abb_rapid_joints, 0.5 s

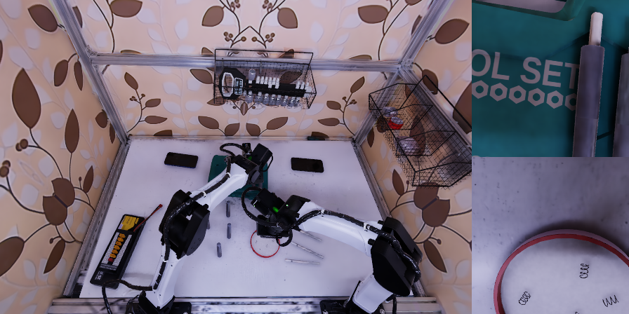R joints 49 98 69 -48 2 50, 237 -41 73, 17 14 -98, -2 -99 -15, 21. L joints -38 123 107 -47 -16 -38, 444 14 119, 53 -5 -85, 3 -100 8, 26. Camera -107 92 909, 63 -3 -77, -2 -100 3
T_ROB_R: MoveAbsJ [48.8,98.3,68.5,-47.5,2.1,50.2], vmax, fine, tool0;
T_ROB_R: g_MoveTo 21.3;
T_ROB_L: MoveAbsJ [-38.4,123.1,107.1,-46.6,-16.4,-38.3], vmax, fine, tool0;
T_ROB_L: g_MoveTo 26.4;

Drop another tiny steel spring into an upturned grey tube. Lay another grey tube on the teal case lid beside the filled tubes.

T_ROB_R: MoveAbsJ [48.0,101.1,71.6,-52.5,0.7,50.6], vmax, fine, tool0;
T_ROB_R: g_MoveTo 20.2;
T_ROB_L: MoveAbsJ [-32.3,109.8,99.5,-61.0,1.8,-55.1], vmax, fine, tool0;
T_ROB_L: g_MoveTo 34.8;
